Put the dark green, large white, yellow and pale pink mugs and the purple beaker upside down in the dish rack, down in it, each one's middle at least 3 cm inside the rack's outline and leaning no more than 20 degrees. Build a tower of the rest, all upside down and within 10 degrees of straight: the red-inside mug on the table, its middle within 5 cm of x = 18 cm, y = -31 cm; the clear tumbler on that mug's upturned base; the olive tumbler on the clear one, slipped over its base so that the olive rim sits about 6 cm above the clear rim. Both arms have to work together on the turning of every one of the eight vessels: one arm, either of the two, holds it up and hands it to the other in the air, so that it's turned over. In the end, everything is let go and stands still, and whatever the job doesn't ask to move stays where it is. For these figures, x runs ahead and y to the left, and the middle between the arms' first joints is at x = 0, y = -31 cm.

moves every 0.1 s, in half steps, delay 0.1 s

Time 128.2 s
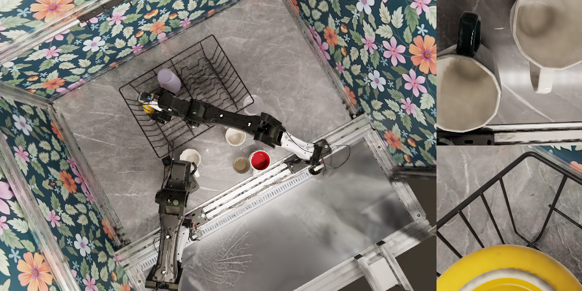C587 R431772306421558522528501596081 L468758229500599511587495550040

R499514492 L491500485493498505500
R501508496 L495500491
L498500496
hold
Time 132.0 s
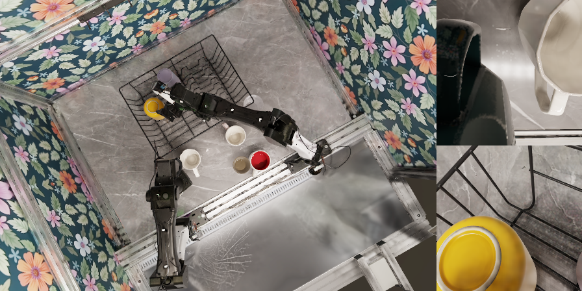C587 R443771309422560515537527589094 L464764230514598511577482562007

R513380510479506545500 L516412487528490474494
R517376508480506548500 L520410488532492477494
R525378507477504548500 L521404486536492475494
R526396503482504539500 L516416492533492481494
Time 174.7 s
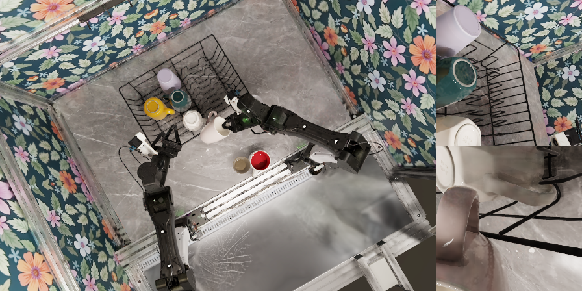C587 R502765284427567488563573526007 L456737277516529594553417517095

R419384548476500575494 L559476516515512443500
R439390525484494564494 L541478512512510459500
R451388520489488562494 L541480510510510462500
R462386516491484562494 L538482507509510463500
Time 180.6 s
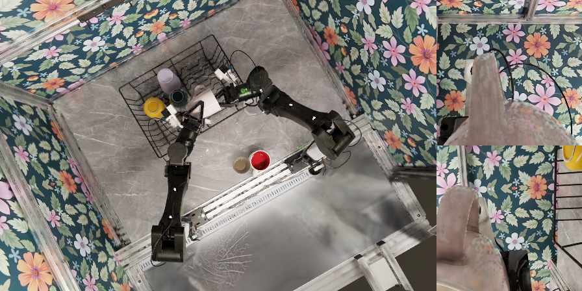C587 R490744301405507471507600500007 L485734298542497591498400498079

L498496503
L499496502
R498502499500498500536
R498502499500498500536
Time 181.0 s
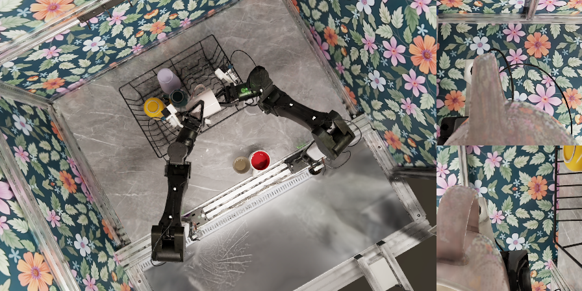C587 R490744301405507471507600500012 L485734298542498591498400499079

R498504499498498499526 L497494500
R499512502495500496500 L500480497508500499490
R499512502494502495500 L500476497508500499490
R499512502494502495500 L501476496508500499490
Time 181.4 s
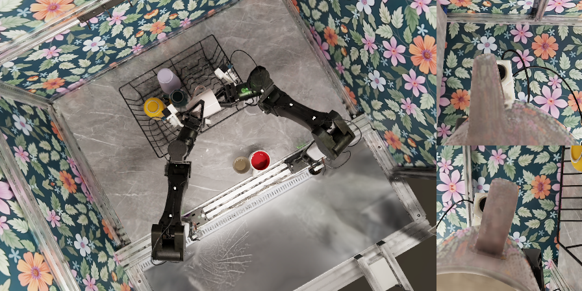C587 R490743301405505470504600503042 L485737299542501591498400502079

R499512502494502495500 L500478497508500499490
R499512502494500495500 L500478497508500499490
R499512502495502496500 L500478497508500499490
R499512502495502496500 L491480493507500501490
R499512502495500496500 L482484488
R499512502 L472488488500496503490
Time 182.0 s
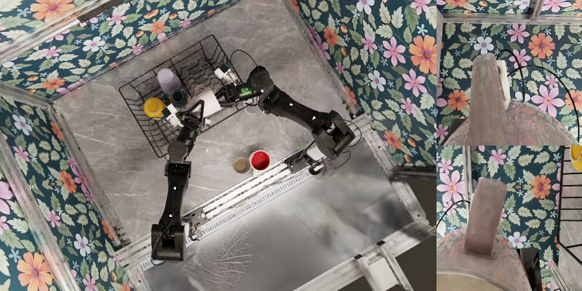C587 R490743301405505470505600502042 L485736299542499591498400500079

R500510500 L463492486497492508490
R514506508 L463500489489488514490
R529500518 L465512493479484519490
R547500525500500497500 L466520498470480528490
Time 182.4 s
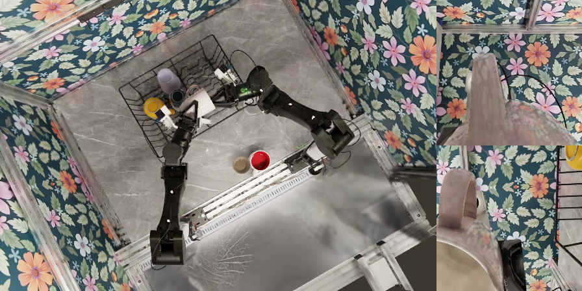C587 R490744301405506470506600500042 L480733298538500593500400500079

R560500530498502496500 L463522501467476532490
R552502511495500491500 L462526493463474537490
R539500490492498488500 L462532483460476540490
R512506459486498479500 L462538470456478542490
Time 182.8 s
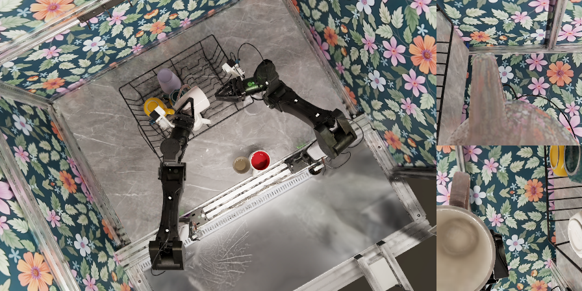C587 R497746307404509472510599496042 L474732299526515595512401512079

R492518440482500471500 L467540461455480543490
R480528423482502462500 L467538451454484545490
R477534420482504458500 L468536444454486545490
R489520450491506470500 L473532450463490534490
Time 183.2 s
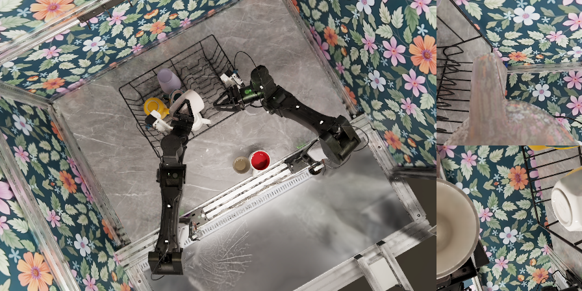C587 R495750296407520468526595485042 L469733296512534593527408530079

R498520455495508468500 L474530443463492534490
R503522448497508465500 L473530438460494537490
R503512454500504472500 L480524445467496532490
R511512445502502468500 L476520440465496534490
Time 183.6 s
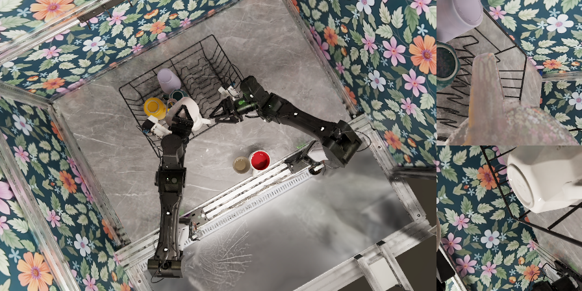C587 R493756287412536467544587478042 L466735290501548588538418544079

R520520447503504464500 L471522434463496537490
R519514454505502471500 L475522442467498532490
R530514447508500468500 L470530448465498534490
R537518447509500463500 L463538453461500536490
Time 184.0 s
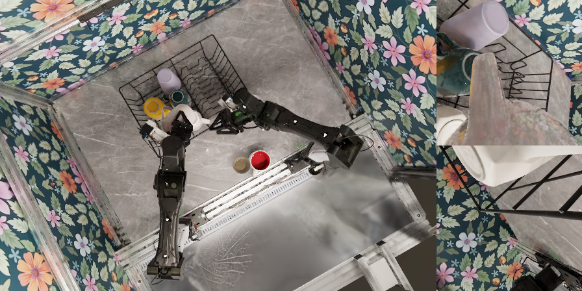C587 R494761277420550466559578478042 L463734284492556582547429553079

R533510455508500471500 L467538461465500531490
R543512452512498469500 L462552474461500533490
R555516454513498464500 L454570487456500536490
R548510462512496472500 L458572489458500530490
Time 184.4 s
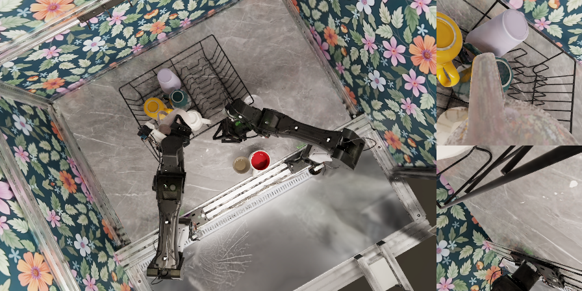C587 R499765269431564466572567481042 L459735282485562577555441559079

R557508461515494468500 L450578489454500532490
R567512461517494465500 L447574486453500534490
R557506466515494471500 L454560487461502530490
R567504467517492470500 L450566483457502532490
